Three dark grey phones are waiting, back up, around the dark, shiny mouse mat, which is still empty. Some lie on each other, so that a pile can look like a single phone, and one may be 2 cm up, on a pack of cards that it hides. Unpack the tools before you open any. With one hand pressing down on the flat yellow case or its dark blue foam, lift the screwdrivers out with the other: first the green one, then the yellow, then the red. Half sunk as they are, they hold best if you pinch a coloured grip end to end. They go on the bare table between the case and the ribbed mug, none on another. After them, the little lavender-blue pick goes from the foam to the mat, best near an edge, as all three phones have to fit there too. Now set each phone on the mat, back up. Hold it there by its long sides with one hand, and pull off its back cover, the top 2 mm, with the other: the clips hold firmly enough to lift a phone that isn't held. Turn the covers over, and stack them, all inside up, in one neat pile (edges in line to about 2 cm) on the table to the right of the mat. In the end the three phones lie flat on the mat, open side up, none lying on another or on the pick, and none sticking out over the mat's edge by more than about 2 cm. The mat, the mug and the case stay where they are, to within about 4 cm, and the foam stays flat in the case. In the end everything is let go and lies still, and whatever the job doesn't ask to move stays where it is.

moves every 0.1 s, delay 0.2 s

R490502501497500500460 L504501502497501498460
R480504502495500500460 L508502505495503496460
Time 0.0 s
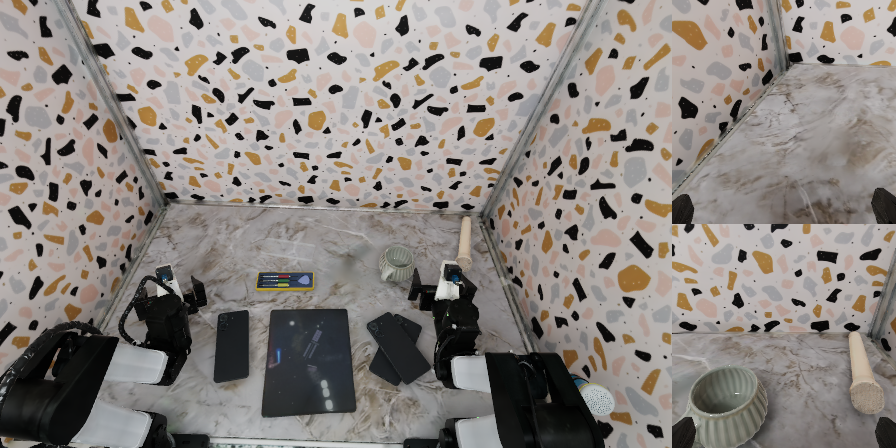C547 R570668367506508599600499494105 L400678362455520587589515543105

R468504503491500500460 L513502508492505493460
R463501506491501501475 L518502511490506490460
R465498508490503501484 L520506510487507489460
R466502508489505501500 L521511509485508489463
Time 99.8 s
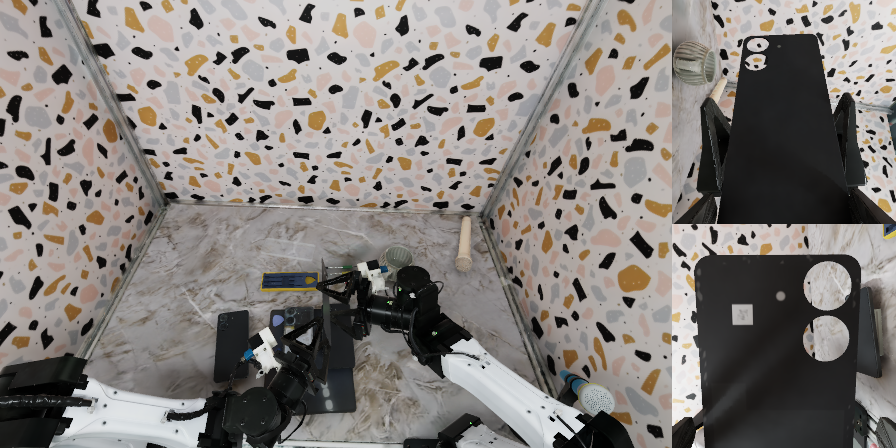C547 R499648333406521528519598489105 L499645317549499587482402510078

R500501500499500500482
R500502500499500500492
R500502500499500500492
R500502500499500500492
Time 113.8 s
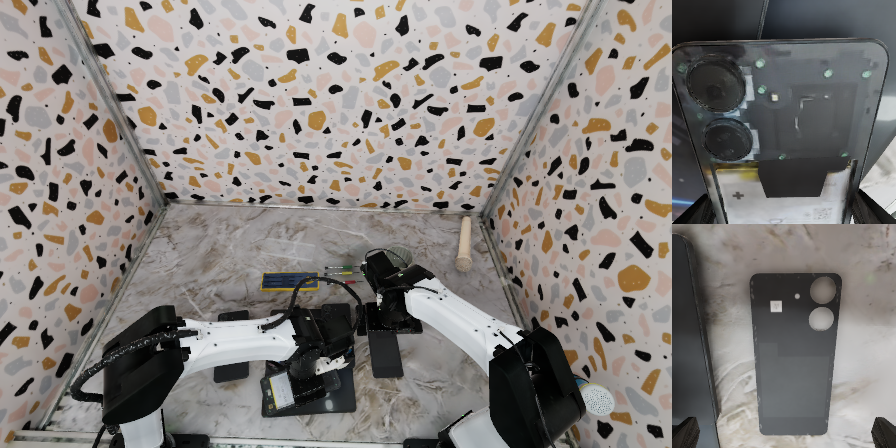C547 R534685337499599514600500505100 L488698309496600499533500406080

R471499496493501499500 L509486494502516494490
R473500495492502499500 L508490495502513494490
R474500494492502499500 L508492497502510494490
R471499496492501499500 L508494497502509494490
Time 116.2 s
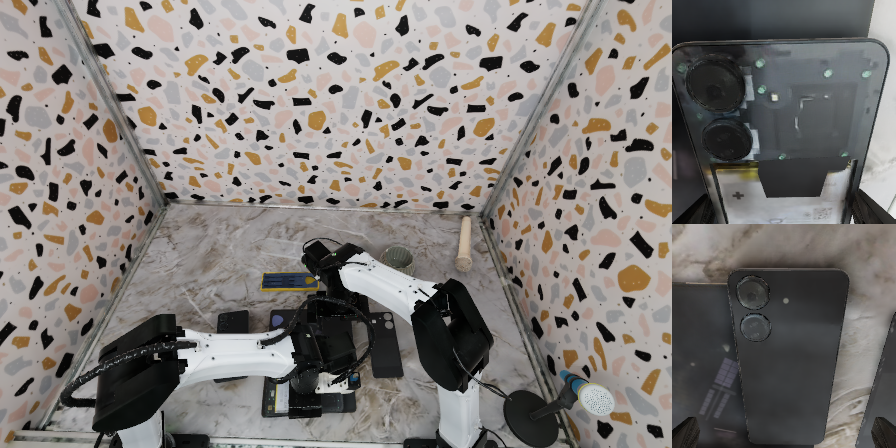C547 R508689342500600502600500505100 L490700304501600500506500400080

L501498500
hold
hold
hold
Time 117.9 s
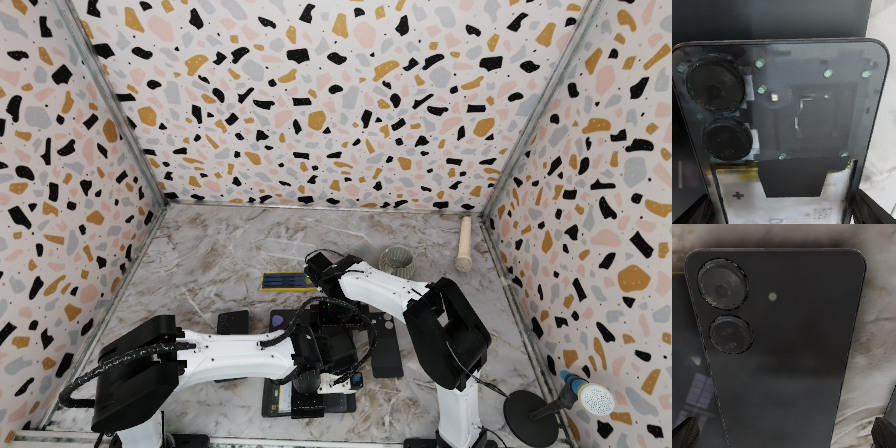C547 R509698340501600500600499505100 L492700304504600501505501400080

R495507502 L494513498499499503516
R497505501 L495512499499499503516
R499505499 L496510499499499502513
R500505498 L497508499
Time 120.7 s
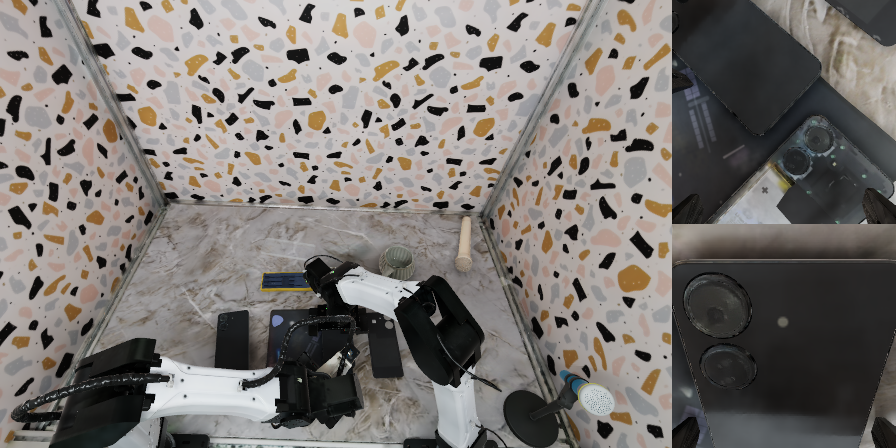C547 R508703341499600501600501505100 L500693309517586549575521438094

L515481519519474484500
L514480518519475484500
L512481517519475485500
L508482517519475486500
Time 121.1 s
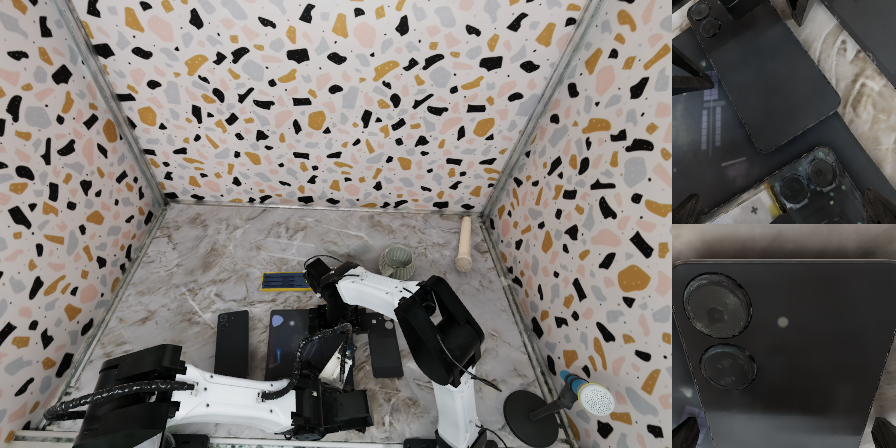C547 R508703341499600501600501505101 L503693311513577563589519459094

L507481516519475486500
L505481516519475487500
L503483516518477489500
L501486517517479491500
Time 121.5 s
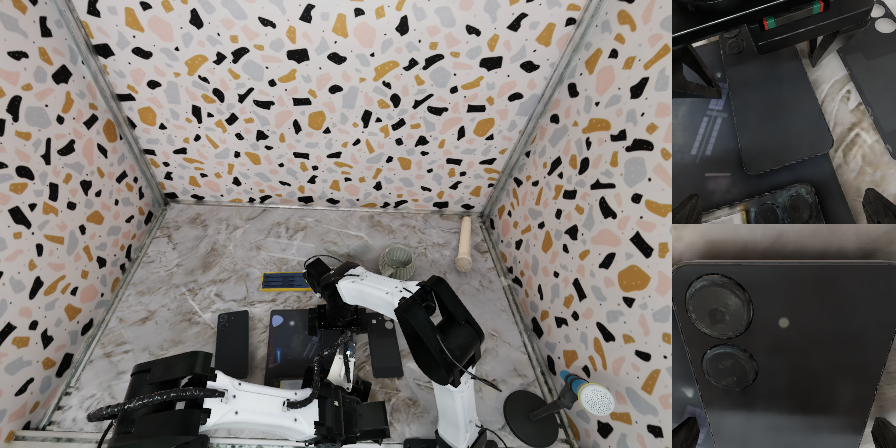C547 R508703341499600501600501505101 L508692314506567574598510483094

L496490518514485494500
L494492518511491497500
L494493517509495500500
L495494518508497501500
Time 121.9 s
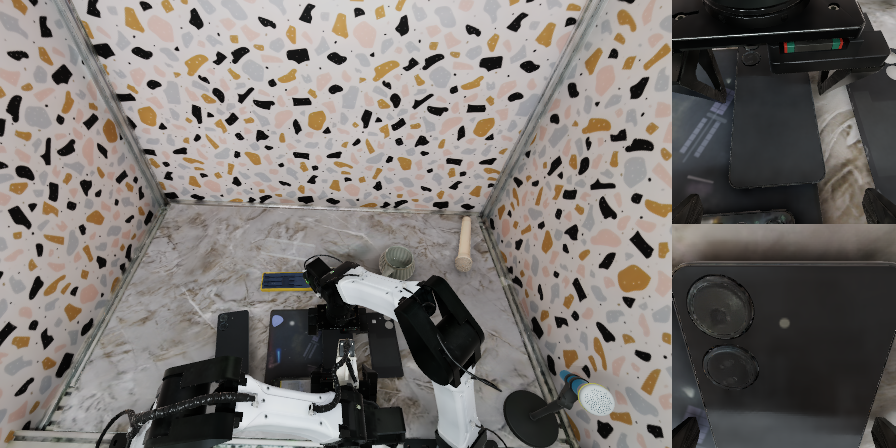C547 R508703341499600501600501505101 L510692317499559581600500501094

L495496517507497502500
L495497515506498502500
L495498515506499503500
L495498515506499503500
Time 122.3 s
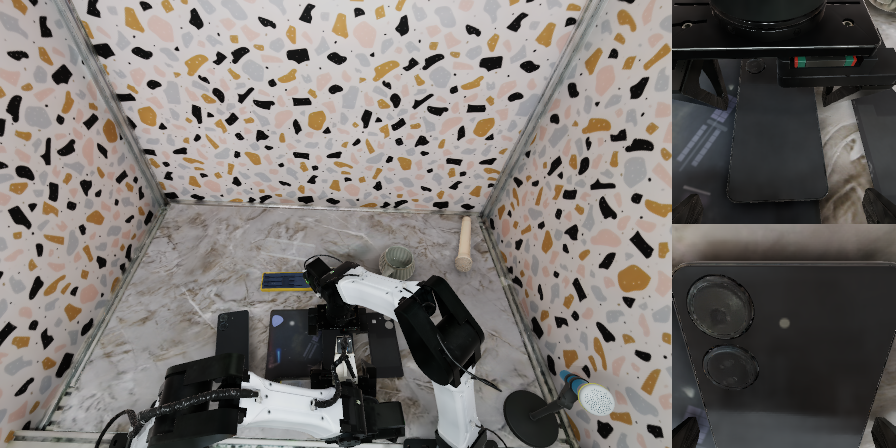C547 R508703341499600501600501505101 L510693319497558582600498505094

L495497514506500504500
L495496511506500504500
L495495509506500504500
L495494509506500504500
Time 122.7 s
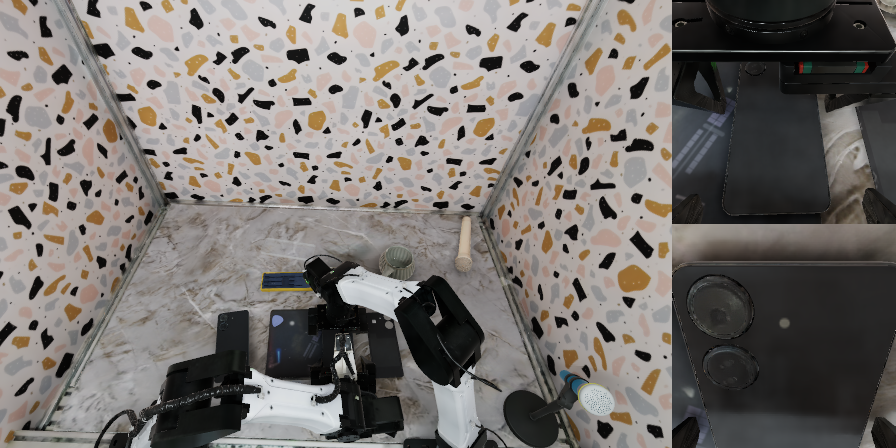C547 R508703341499600501600501505101 L509694321497558582600497506094

L495493509506500505500
L494493508506500505500
L495494507505500504500
L496496505503500503500
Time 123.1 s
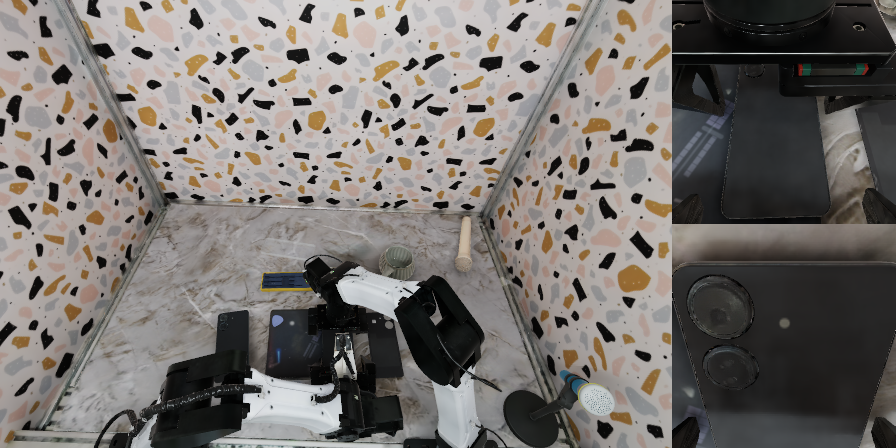C547 R508702341499600501600501505101 L509694322497556583600497505094

L497498503502500503500
L498499501
hold
hold
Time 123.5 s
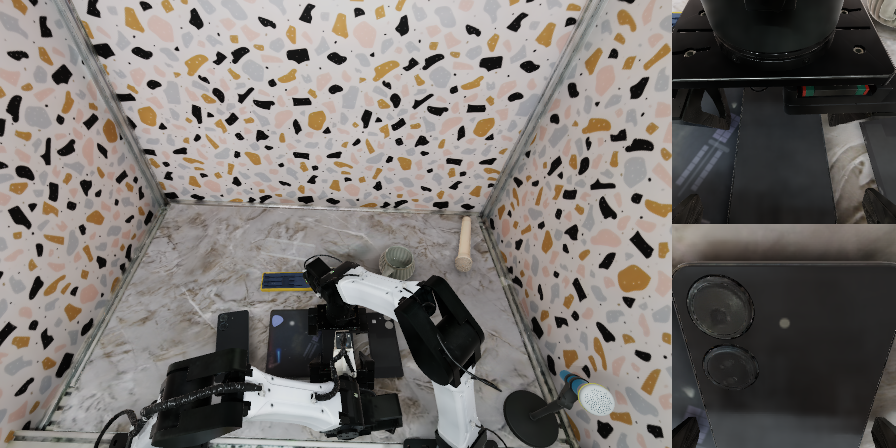C547 R508702341499600501600501505101 L509693323496553585600499505094

hold
hold
hold
hold
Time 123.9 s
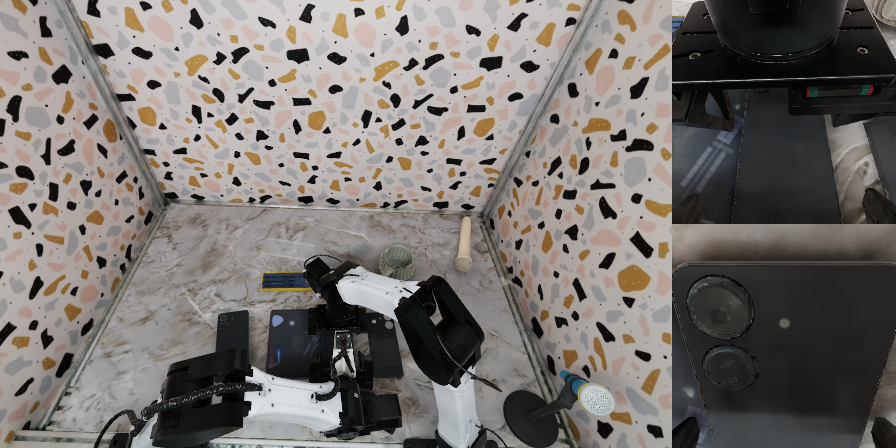C547 R508702341499600501600501505101 L508693324495553585600501505094

R500500500500500500460
R500500500500500500460
R500500500500500500479
R499500500500500500481
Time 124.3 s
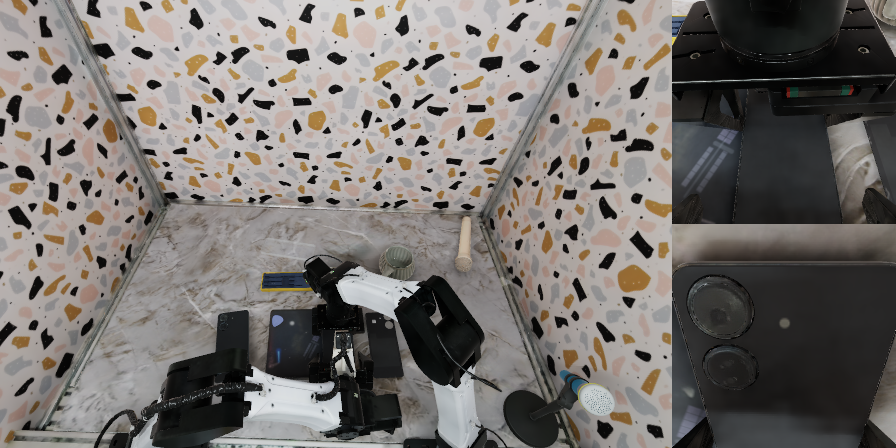C547 R508702341499600501600501505081 L508693324495553585600501505094

R499500500500500500481
R500500499500500500481
R500503499499500499490 L502503500
R501506498 L502506500
R502508497498500498490 L501509500
R503511496498500498490 L502510500
R503514495497500497490 L502510500
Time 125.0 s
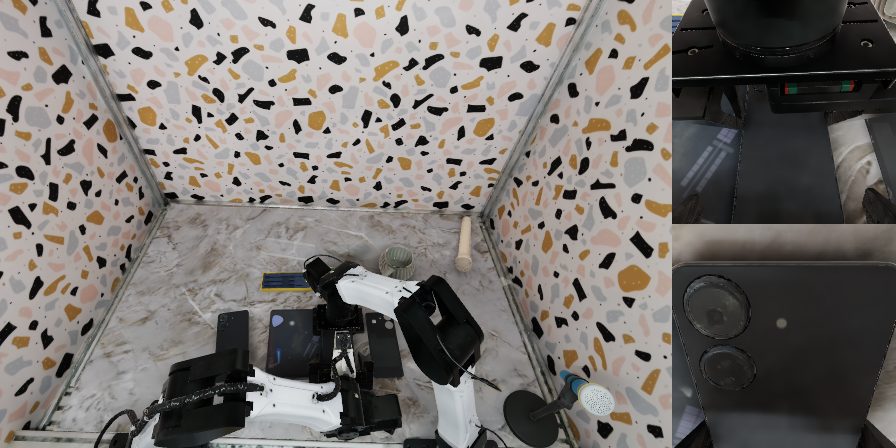C547 R508702341500600501600500505080 L508693324494553585600502505094

R504516495497500497490 L501511500
R504516495497500497490 L500512500
R504516495497500497490 L499513499
R504516495497500497490 L498511499
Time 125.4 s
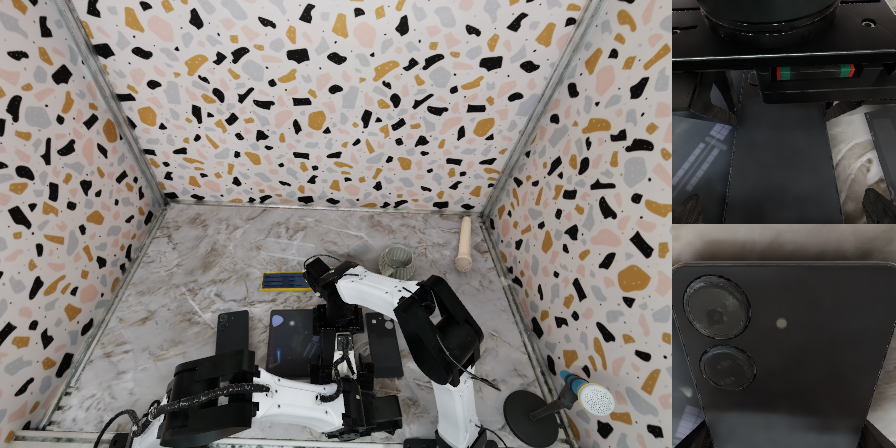C547 R508702341500600501600500505080 L509696324495553585600501505094

R504516494497500497490 L498511499
R504516495497500497490 L498511499
R504516495497500497490 L498509499
R504516495497500497490 L497508499
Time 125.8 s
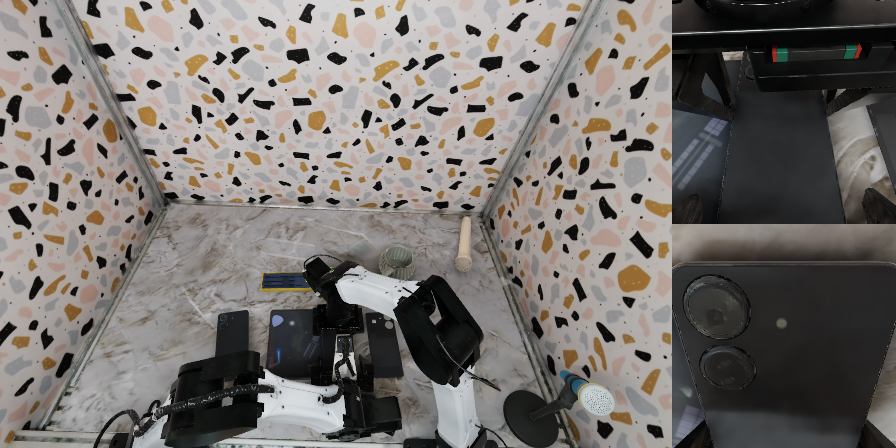C547 R508702341500600501600500505080 L509698324495553585600501505094

R504516495497500497490 L498505499
R504516494497500497490 L498505499
R504516495497500497490 L498504499
R504516495497500497490 L498504499
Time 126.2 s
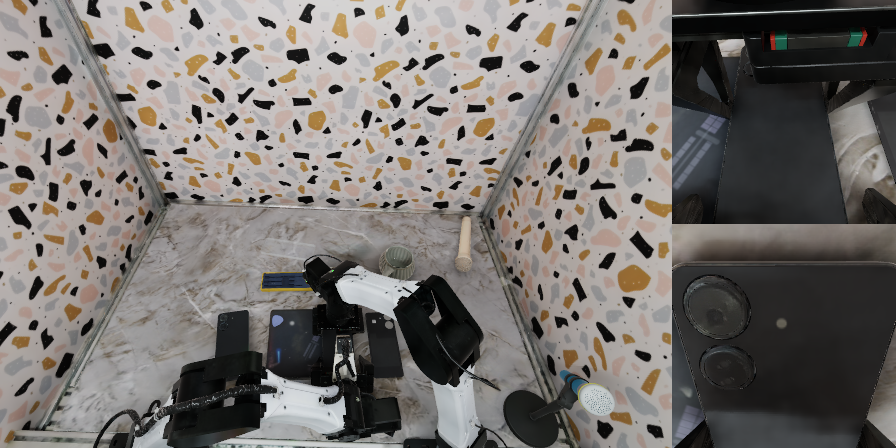C547 R508702341500600501600500505080 L509699324495553585600501505094

R504516495497500497490 L498504499
R504516495497500497490 L499503499
R504516495497500497490
R504516495497500497490
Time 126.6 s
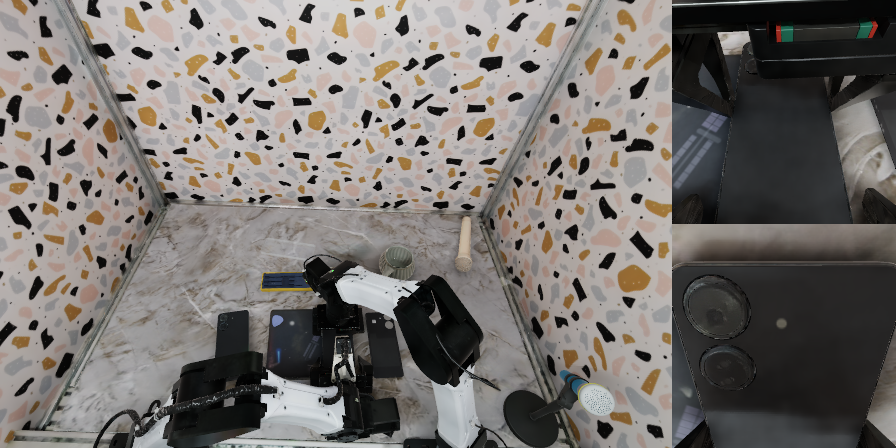C547 R508702341500600501600500505080 L508700324495553585600501505094

R504516495497500497490
R504516495497500497490
R504516495497500497490
R504516495497500497490
R504516495497500497490 L499502500
R504516494497500497490 L500503500
R504516494497500497490 L500502500
R504516495497500497490
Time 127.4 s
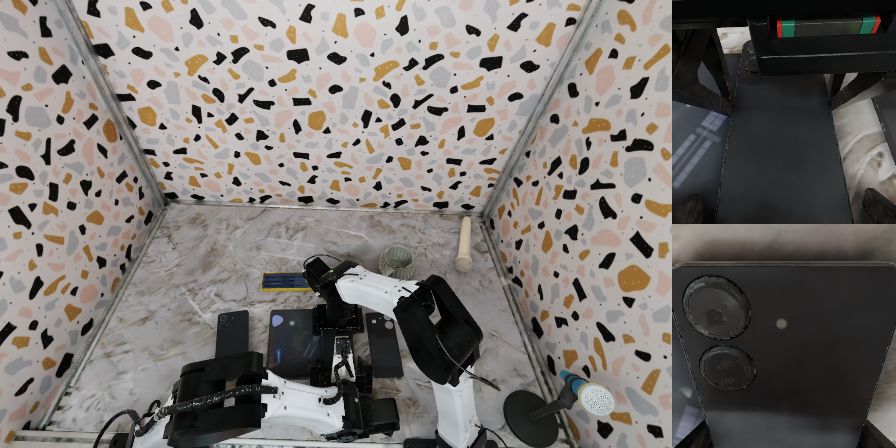C547 R508702341500600501600500505080 L508700324495553585600501505094

R504516495497500497490
R504516495497500497490
R504516495497500497490
R504516495497500497490
R504516495497500498490
R504516495497500498490
R504516495497500497490
R504516494497500497490
R504516495497500498490
R504516495497500498490
R504516495497500497490
R504516494497500498490
R504516495497500498490
R504516494497500498490
R504516494497500498490
R504516494497500498490
R504516494497500498490
R504516495497500498490
R504516495497500497490
R504516495497500498490 L500499500500500499476
R504516495497500498490 L500499500500500499476
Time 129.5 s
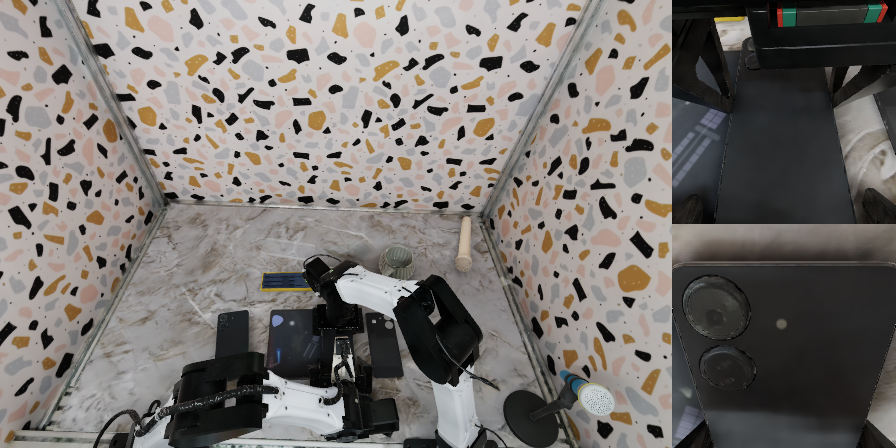C547 R508702341500600500600500505080 L508701324495553585600501505094

R504516495497500498490 L500499500500500499486
R504516495497500498490 L500499500500500499492
R504516494497500498490 L500499500500500499492
R504516494497500498490 L500499500500500499493
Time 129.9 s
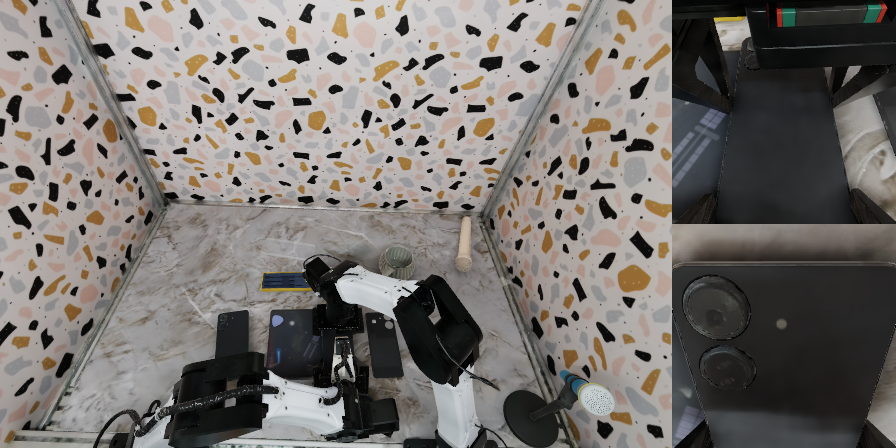C547 R508702341500600500600500505080 L508701324495553585600501505078

R504516494497500498490 L500498500500500498490
R504516495497500498490 L500498500500500496490
R504516495497500498490 L501497500500499493490
R504516494497500498490 L501496500500499491490
R504516494497500497490 L501495500499498490490
R504516495497500497490 L502495500499498488490
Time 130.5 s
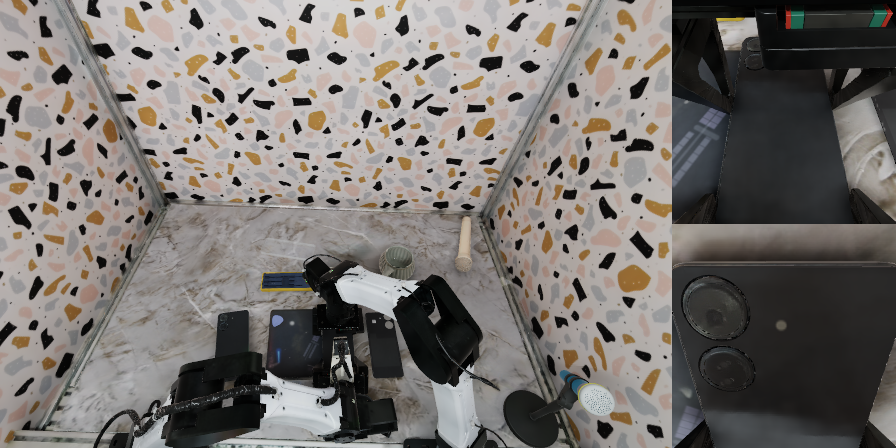C547 R508702341500600500600500505080 L508701324497552585600497505078

R504516495497500498490 L502493500499498488490
R504516495497500498490 L502491500499498487490
R504516495497500498490 L502490500498498487490
R504516495497500498490 L502489500498498487490
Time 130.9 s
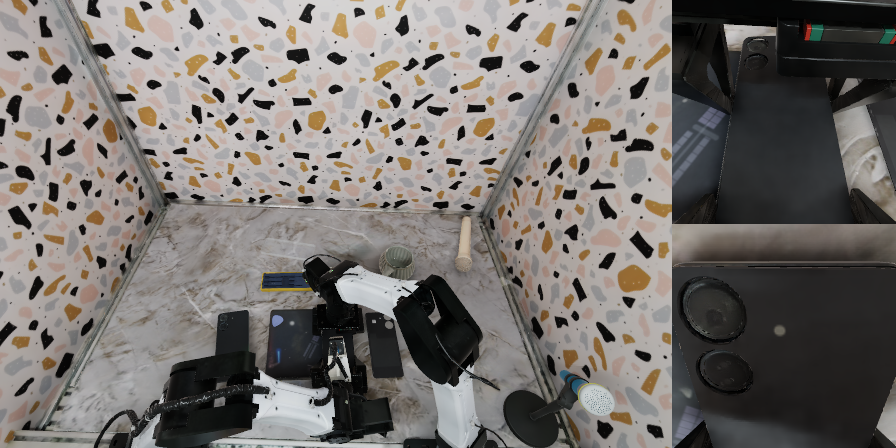C547 R508702341500600500600500505080 L508700324501552586599489505078

R504516495497500498490 L502489500498498488490
R504516495497500498490 L502490500498499491490
R504516494497500498490 L502492499498499494490
R504516495497500498490 L502493499499500495490
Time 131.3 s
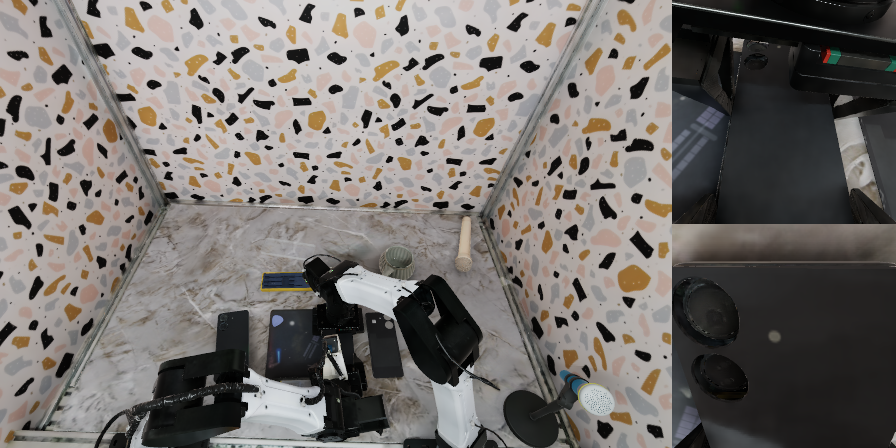C547 R508702341500600500600500505080 L508698324505552585598479507078

R504516495497500498490 L502493499499500496490
R504516495497500498490 L502494499499500497490
R504516494497500498490 L502494499
R504516494497500498490 L502494499
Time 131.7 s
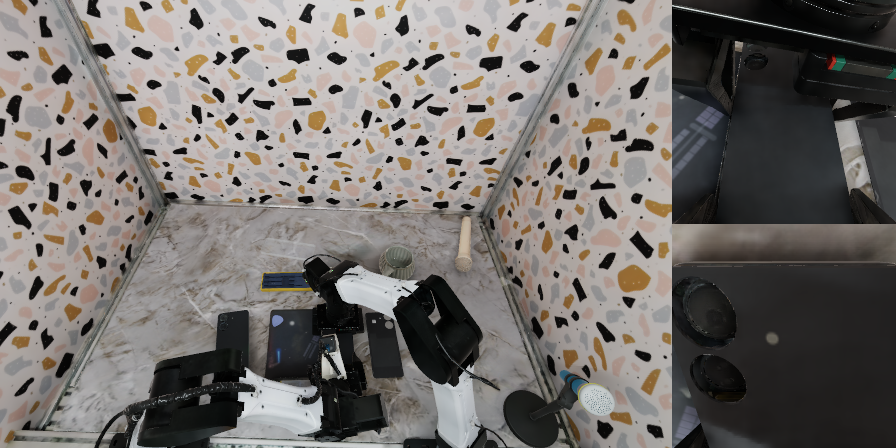C547 R508702341500600500600500505080 L508698324506552585597476507078

R504516495497500497490 L502495499
R504516495497500498490 L502496499
R504516495497500498490 L502497499
R504516495497500498490 L501497500
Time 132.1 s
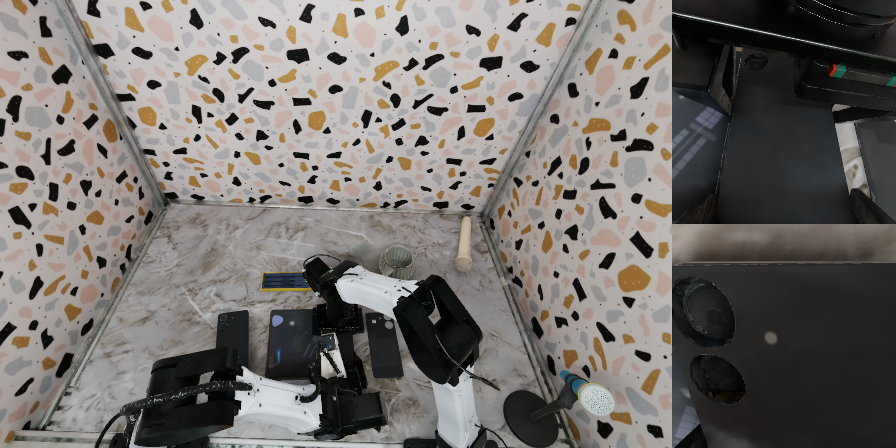C547 R508702341500600500600500505080 L508697324507553584597475508078

R504516495497500497490 L501497500
R504516495497500498490 L501497500
R504516495497500498490 L501497500
R504516495497500498490 L501498500
R504516495497500498490 L501498500
R504516495497500498490 L501498500
R504516495497500498490 L501498500
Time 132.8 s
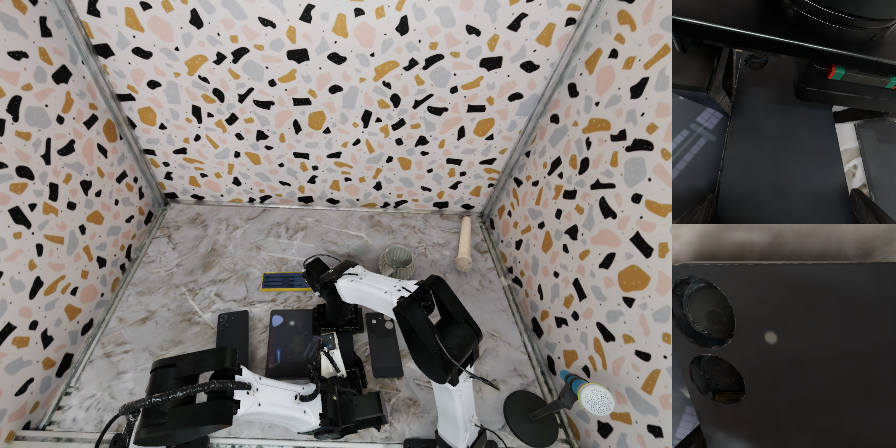C547 R508702341500600500600500505080 L508697324507554584597475508078

R504516495497500498490 L501498500
R504516495497500498490 L501498500
R504516495497500498490 L501498500
R504516495497500498490
R504516495497500498490
R502509497499500499490
R499503500500500500490
R499503500500500500514 L498503503
R499503500500500500509 L498503503
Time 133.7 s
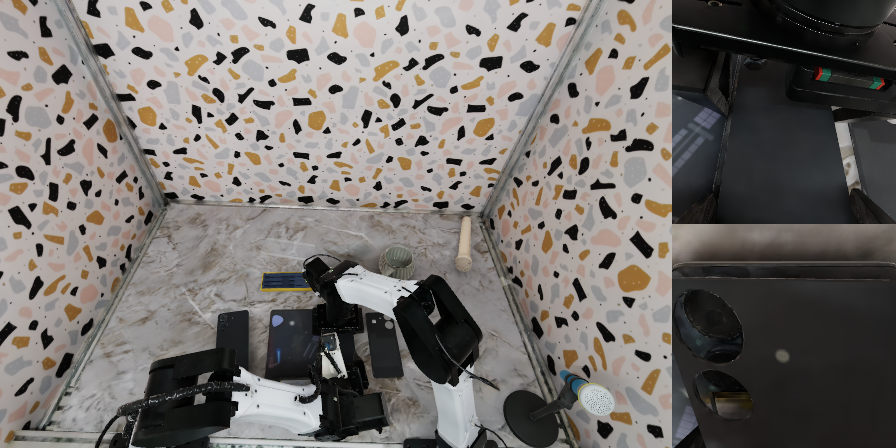C547 R508702341500600500600500505080 L509696323508553584596475507078

R499504500500500500507 L498503502
R499503500 L498503502
R500503500 L498503502
R500503500 L498503501
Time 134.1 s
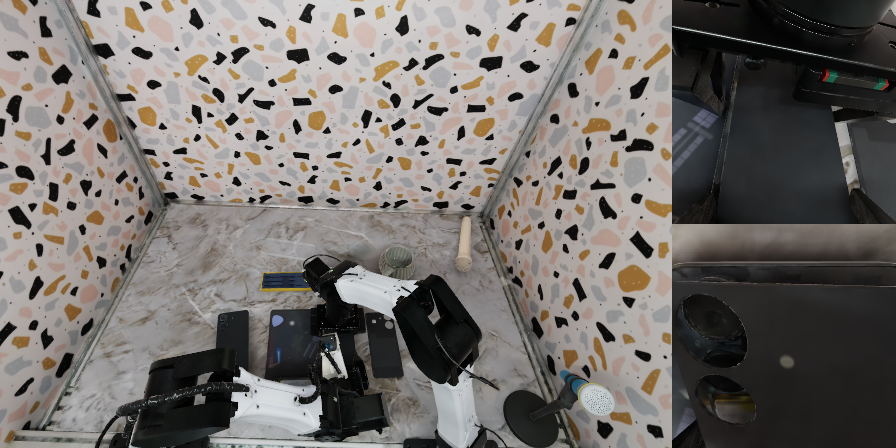C547 R508703341500600500600500505089 L509695323508553584596475507078

R500503500 L498503501
R500491500 L498503501
R500480500 L497503501
R502466499501501502500 L497503501
R505453497501501505500 L497503501
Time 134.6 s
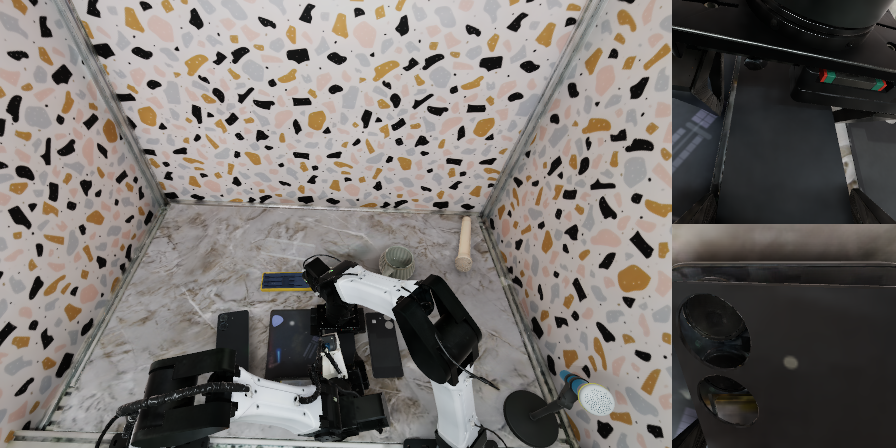C547 R508703341500600500600500505089 L509695323508553584596474507078

R509450493500501505500 L498503501
R514444491502503512517 L499496498499500493490
R519444489502505518517 L499489496499500485490
R520459489501504515509 L500488496499500486490
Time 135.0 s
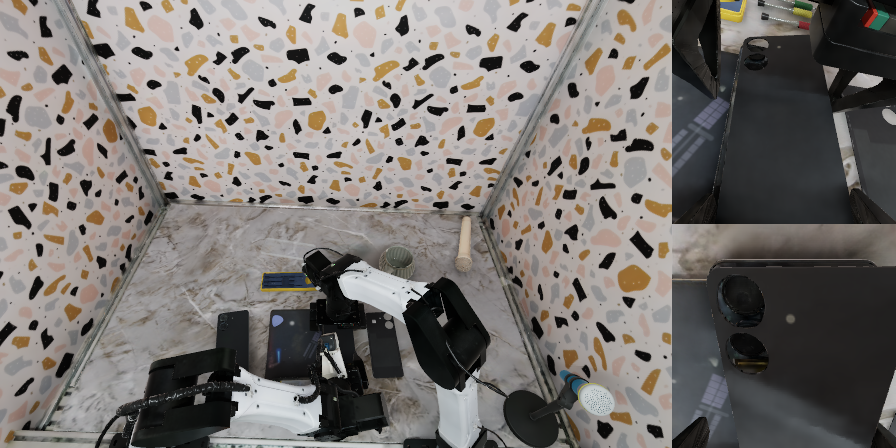C547 R507694341497600502600503504093 L508696323508553585596474507078

R520465487501504517500 L505481494498501480490
R516468486501504520500 L509478492498501475490
R514471483501504524500 L508476490497501471490
R509467488504505527500 L512473489497502468490
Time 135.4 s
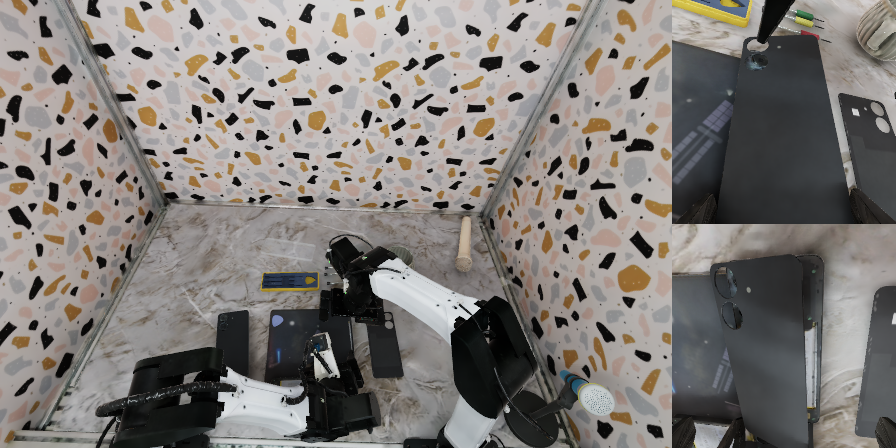C547 R513682339482598505598518498105 L506693323512551585593465508078

R503470491505505529500 L514472488496502467490
R499473492505504530500 L514472487496503467490
R498475493505505530500 L515472486496504466490
R497473493506505531500 L515471485496504466490
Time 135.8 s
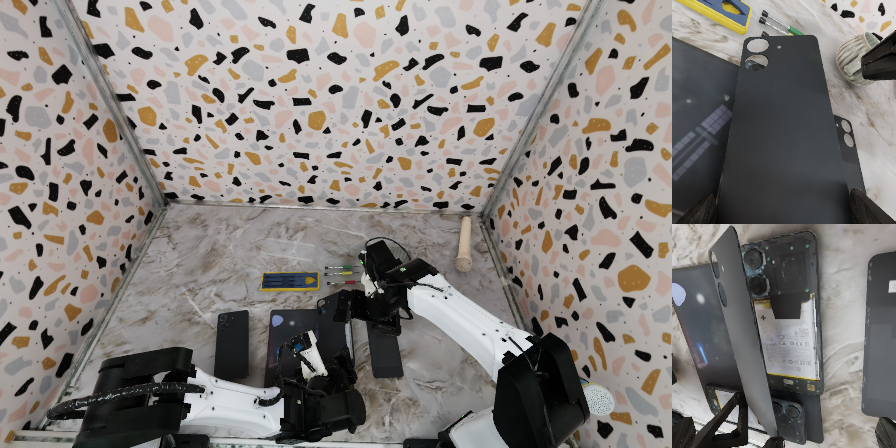C547 R518676335461592509591540491105 L504687322522546586582443509078

R496471494507505531500 L516471485497504466490
R497469494507505532500 L517469485497504465490
R497468495507505532500 L516468486497505465490
R497468495507505532500 L514467487497504465490
